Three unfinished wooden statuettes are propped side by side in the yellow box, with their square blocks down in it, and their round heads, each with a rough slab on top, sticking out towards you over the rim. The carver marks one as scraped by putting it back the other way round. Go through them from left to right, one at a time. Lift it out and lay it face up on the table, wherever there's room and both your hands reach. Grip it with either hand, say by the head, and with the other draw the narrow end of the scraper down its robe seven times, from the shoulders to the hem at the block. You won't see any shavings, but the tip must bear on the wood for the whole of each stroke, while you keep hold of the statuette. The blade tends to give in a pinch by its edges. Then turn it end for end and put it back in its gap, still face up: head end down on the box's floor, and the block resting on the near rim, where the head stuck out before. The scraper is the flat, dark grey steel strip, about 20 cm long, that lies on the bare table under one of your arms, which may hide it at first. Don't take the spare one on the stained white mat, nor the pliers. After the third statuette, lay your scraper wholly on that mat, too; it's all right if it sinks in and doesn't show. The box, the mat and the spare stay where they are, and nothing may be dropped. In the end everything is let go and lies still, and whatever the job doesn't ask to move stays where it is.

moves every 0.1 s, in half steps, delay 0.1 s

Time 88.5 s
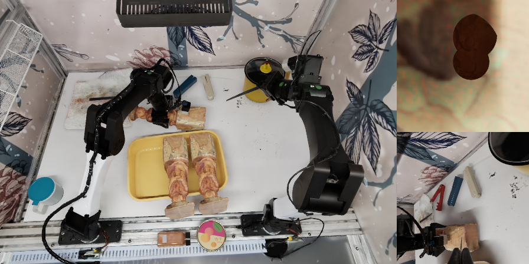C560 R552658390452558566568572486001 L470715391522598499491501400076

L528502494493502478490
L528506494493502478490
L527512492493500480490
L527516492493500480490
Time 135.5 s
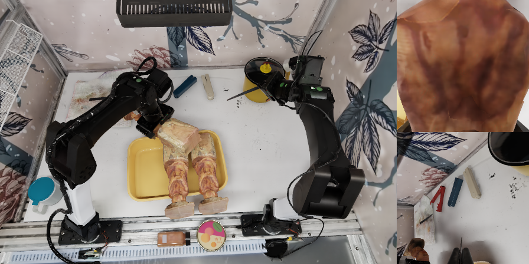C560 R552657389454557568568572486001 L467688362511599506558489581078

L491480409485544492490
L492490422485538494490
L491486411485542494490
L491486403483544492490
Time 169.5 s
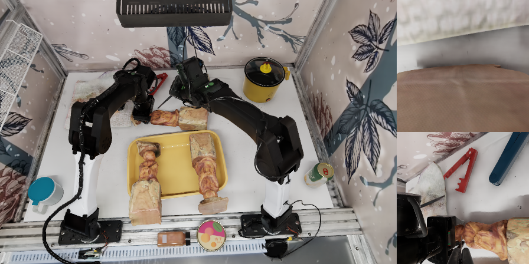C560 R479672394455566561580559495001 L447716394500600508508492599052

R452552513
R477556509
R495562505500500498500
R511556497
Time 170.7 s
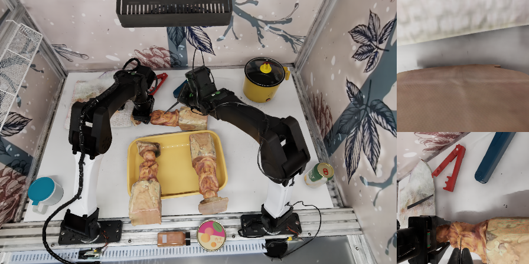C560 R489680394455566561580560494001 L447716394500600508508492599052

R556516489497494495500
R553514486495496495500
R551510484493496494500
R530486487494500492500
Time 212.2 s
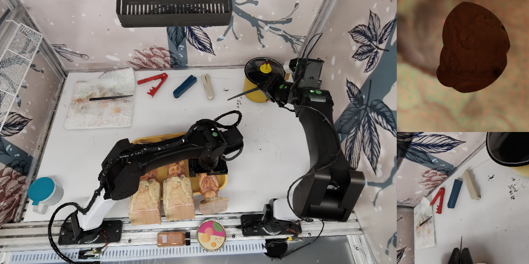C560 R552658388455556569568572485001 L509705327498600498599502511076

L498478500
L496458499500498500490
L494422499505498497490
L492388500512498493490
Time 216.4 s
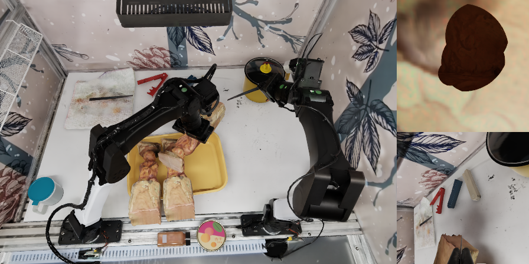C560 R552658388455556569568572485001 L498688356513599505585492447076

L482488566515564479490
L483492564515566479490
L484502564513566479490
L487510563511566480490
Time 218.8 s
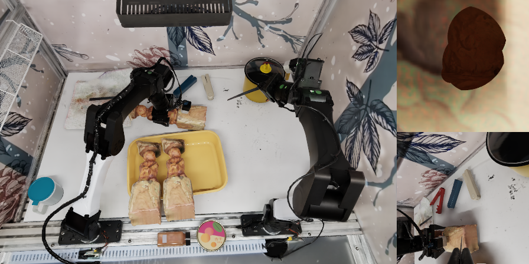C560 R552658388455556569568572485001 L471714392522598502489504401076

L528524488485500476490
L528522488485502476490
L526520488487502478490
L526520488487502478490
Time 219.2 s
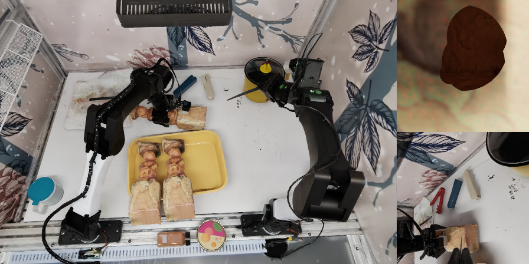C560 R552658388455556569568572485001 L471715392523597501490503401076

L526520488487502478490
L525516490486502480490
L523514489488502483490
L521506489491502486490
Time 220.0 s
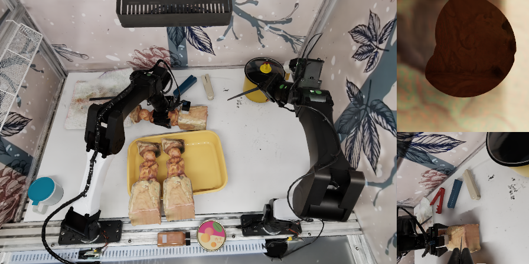C560 R552658388455556569568572485001 L473717392531595497490500401076

L503496495
L503496497
L503496497
L501496496
L500496498
L500496498
L500496498
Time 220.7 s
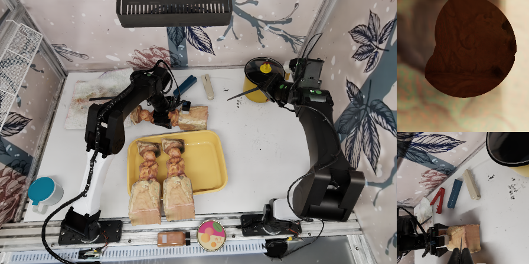C560 R552658388455556569568572485001 L473717391532595496490499401076

hold
hold
hold
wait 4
L501498502502500500515
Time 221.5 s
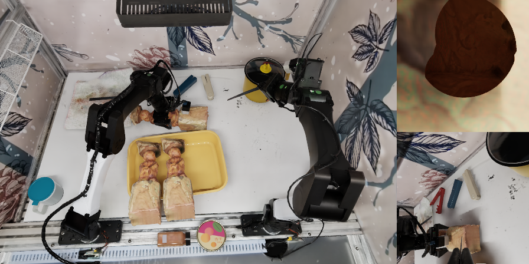C560 R552658388455556569568572485001 L473717391532595495490498401076

L501498502502500500515
L501498502502500500514
L490508500
L482514498500498508500
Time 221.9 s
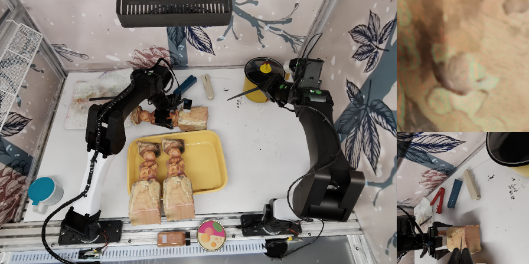C560 R552658388455556569568572485001 L476715391536593496489500401089

L482514500500498508500
L472500497500500508500
L467480498500500508500
L454456495500502510500
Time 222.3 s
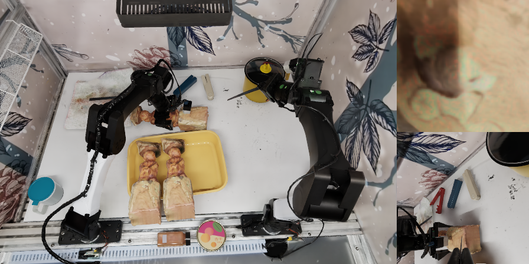C560 R552658388455556569568572485001 L475716390534594495489499401089

L438436493499502514500
L443444498499502512500
L434442502506502518500
L428446501508502525500
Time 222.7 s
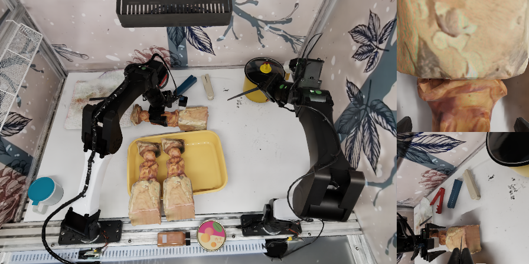C560 R552658388455556569568572485001 L469708391530595496490499401089

L426452501509502529500
L418446507513502532500
L409444509514500534500
L409446509514500534500
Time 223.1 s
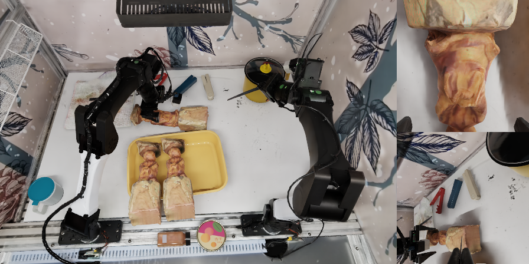C560 R552658388455556569568572485001 L461701391519598501490503401089

R477502503499500498499 L414444508515500530500
R453504507499500494499 L420442507516500529500
R430504510498500491499 L441458506510468517500
R419504513500500492499 L460476503502438507500
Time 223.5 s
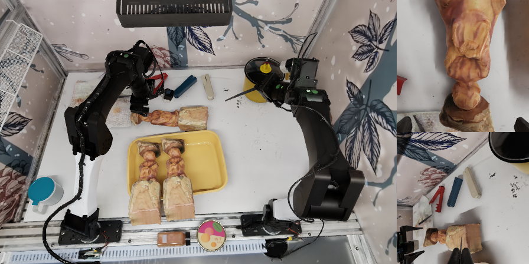C560 R548658388455558568569571486001 L451692393507599510491510401089

R428502518500504492499 L475494502498418500500
R431500522502506490499 L479504501495404495500
R428494526504506491499 L483504502496398493500
R424490527506506491499 L483504502496394493500
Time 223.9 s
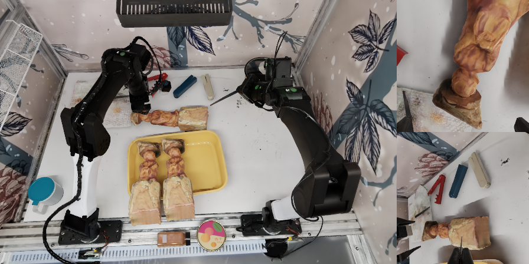C560 R533661388455562564573567487001 L449690393504599512526510404089

R451486525508508494499 L483504502497420495500
R451488525508508494499 L483504502497418495500
R444488526506508493499 L485504504497412495500
R425488527506506491499 L485504504496400493500
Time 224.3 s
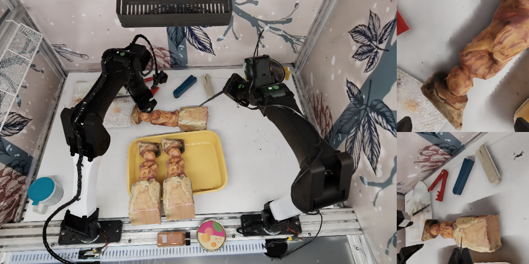C560 R522662389457564563576564487001 L449690393504599512563507423089

R414492522506504493499 L485504504496394493500
R419496521504506493499 L485504504496392493500
R423496522504506493499 L485508504496390493500
R450492521505508495499 L485510504497418495500
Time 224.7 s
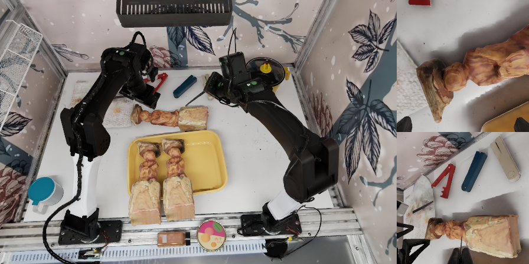C560 R507663391457566562579561490001 L449689393504599512592501461089

R451500517505506497499 L486512507497414495500
R447506516503506497499 L486512507496406493500
R434504519505504497499 L486512507496402493500
R423514519504504499499 L486512507496388491500
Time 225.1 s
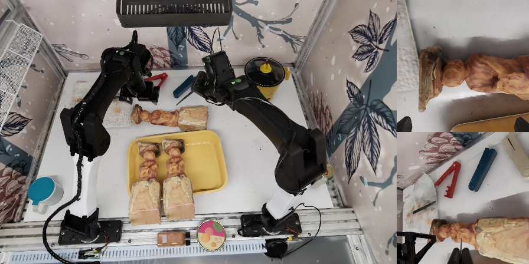C560 R497664393458566562580559491001 L449689393503599512600496502089

R428520518506506501499 L486512507494378490500
R444514519505506503499 L486512505496394491500
R448512520507506504499 L486512505496398493500
R454504522507508504499 L486514505496404493500
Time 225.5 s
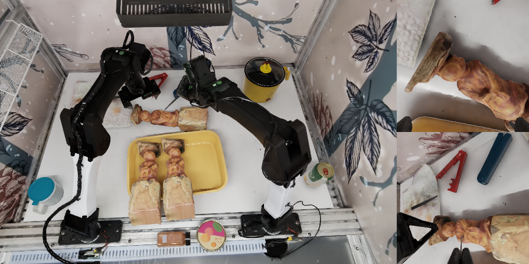C560 R486670393458568560581557491001 L449688393503599512586491551089

R454502520509506504499 L486514505495410495500
R457502516507506504499 L486514505495422495500
R472498514507506504499 L486514505497444497500
R478494515507506504499 L486514505496446499500
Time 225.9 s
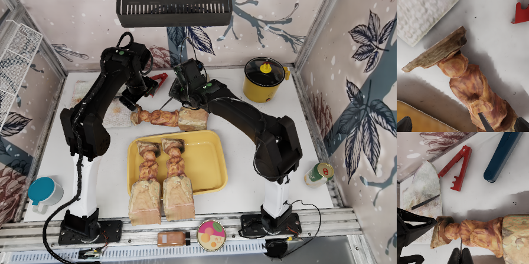C560 R480673393458568560581558491001 L449689393503599512558488580089

R480494516508506502499 L485514504496448499500
R476496513506504501499 L485514504496446499500
R474498512506502501499 L485514504496448499500
R477500509 L485514504496448499500
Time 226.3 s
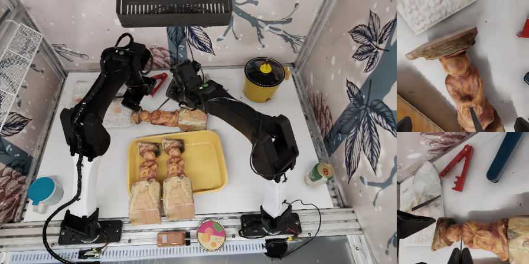C560 R478674394459568561581558491001 L449689393503599512538488592089

R477500509506504501499 L485514504496448499500
R481496510506504501499 L485514504496458499500
R483494510505504503499 L485514504496470501500
R489490512505504503499 L485514504497482503500
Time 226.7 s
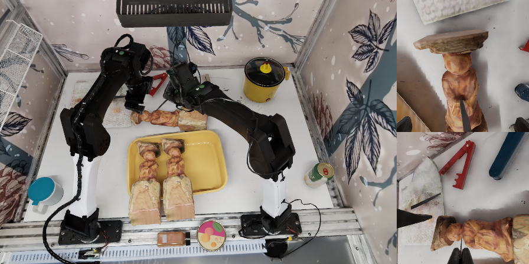C560 R476676394458568560582557492001 L449689393503599512517488598089

R493488513505504503499 L484514506497490503500
R493490513505504503499 L484514506497494505500
R493490513506504501499 L484514506497496505500
R493492511506504501499 L485516504497496505500
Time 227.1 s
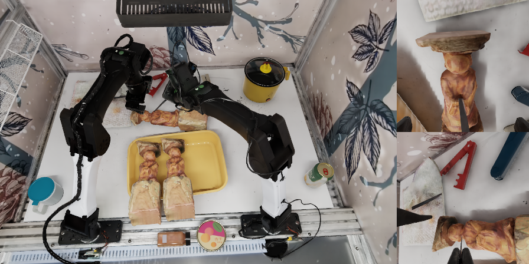C560 R475676394458567561581558492001 L449688393504599513512487598089

R495494505 L488522499494498507500
R498498501 L490522498494498507500
L495518497495500505500
L497510495
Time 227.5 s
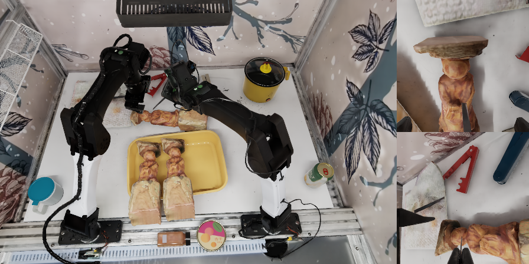C560 R474675395459566563581558492001 L447689394502599512511488599089

L499502496
hold
hold
hold
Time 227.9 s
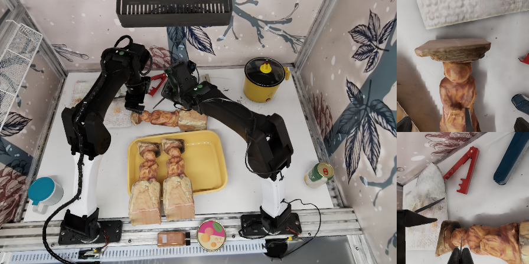C560 R474675395459565563581558492001 L447690394501599511511489599089

hold
L502496499
L502496500
L502494500
L502494500
L502494500
L502496500
L502496500
R499504498498498500499 L503526505500500498488
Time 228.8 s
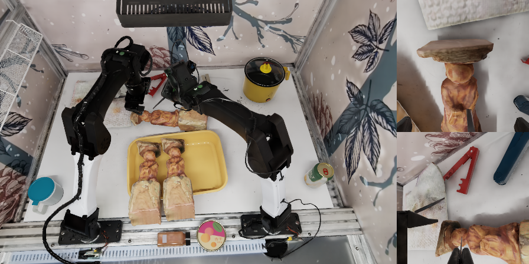C560 R474675395459565563581558492001 L447691393501599510511490599089

R499508498496496499499 L504554509500498498488
R497508495496496501499 L503562513502498499493
R497510495494494501499 L506560524509496496492
R497512497494494499499 L510552535514496495492
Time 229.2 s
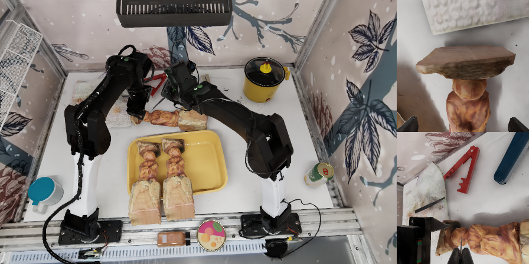C560 R474675395458566563581559492001 L446701392499600505511495599076

R497512497494494499499 L510548535514496495500
R499512498494494499499 L508532533514496495500
R500506498 L505536522509496496500
L503536513505498497500
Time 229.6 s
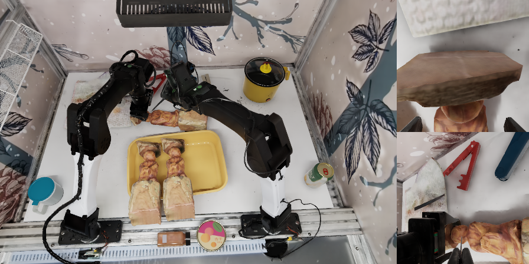C560 R473676395457566561580559493001 L447707394500600508510492599071

L501534506502498499500
L500528508
L501526506500498498500
L501524506
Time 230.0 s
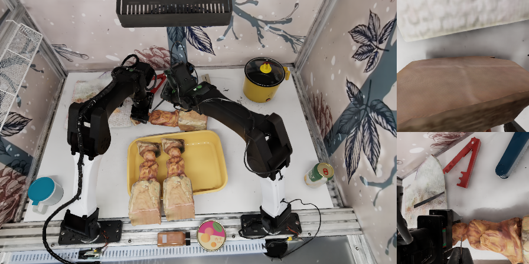C560 R473677394456567560581558493001 L447712394500600508510492599071

R501496504 L501526504498498500500
R501494504 L500532502
R501496504 L498532500
L498532500
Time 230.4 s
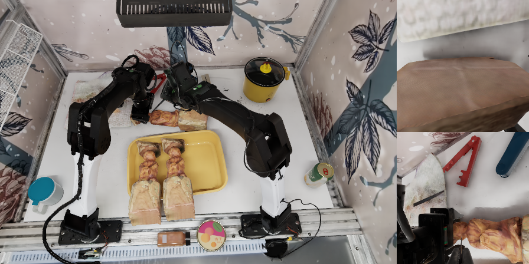C560 R473676394456568559581558494001 L447713394500600509510491599071

L498528500
L500524502
L500524502
L500520502
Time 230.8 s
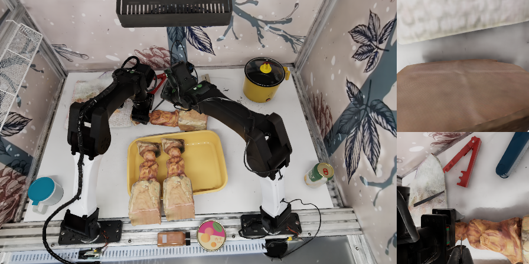C560 R473676394456568559581558494001 L447715394500600508510492599071

L498514500
L500504500
hold
hold
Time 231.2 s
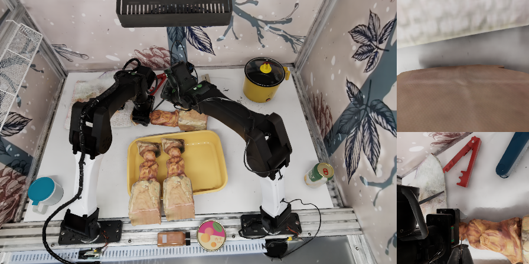C560 R473676394456568559581558494001 L447717394500600507509493599071

hold
L500498500500500500460
L500498500500500500460
L500498500500500500460
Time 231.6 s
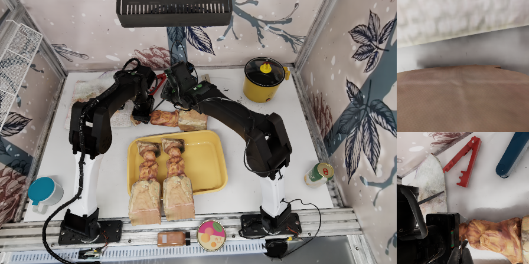C560 R473676394456568559581558494001 L447717394500600508509492599052

L500498500500500500460
L498498500500500500460
R493514502
R485528504502502500499
R493540504503500503499
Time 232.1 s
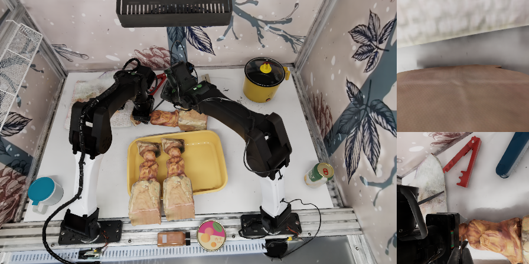C560 R473677394456568559581558494001 L447717394500600508509492599052

R506546499
R524536494
R531512491502498500499
R551506486
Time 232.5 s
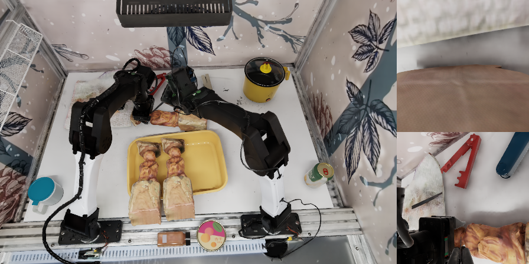C560 R472682396454565561579561495001 L447717394500600508509492599052

R564502481496498493499
R575502479496498493499
R576500475496496493499
R574502475496496493499
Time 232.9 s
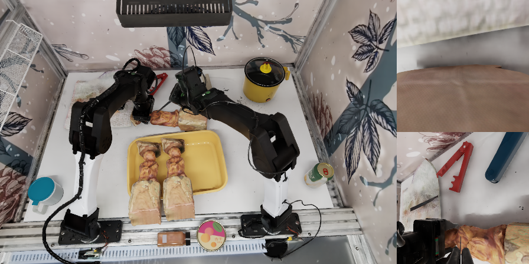C560 R480681396454564561579561494001 L447717394500600508509492599052

R570504474496494493499
R567510471496494493499
R567514469496494493499
R565512468494496492499
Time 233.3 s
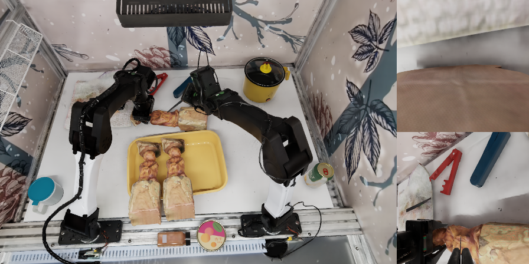C560 R491681395455565561579561494001 L447717394500600508509492599052

R565508468490496491499
R540478473492498492499
R525456473490502489499
R484456480494504492499
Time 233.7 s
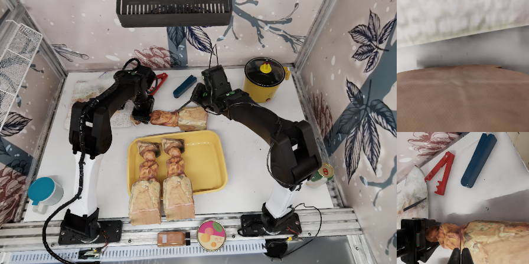C560 R498679394455566560580560493001 L447717394500600508509492599052

R453456491499504496499
R436472493
R423502494
R423518496495502497499
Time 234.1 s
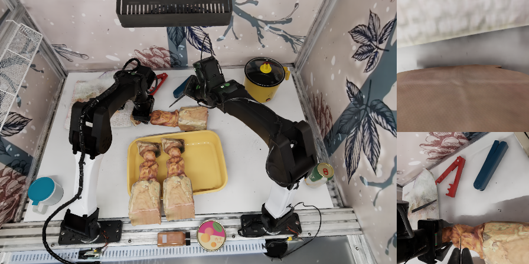C560 R491671395456565562580560494001 L447717394500600508509492599052

R422520498
R425520496498502500499
R431518498500500500499
R449526498
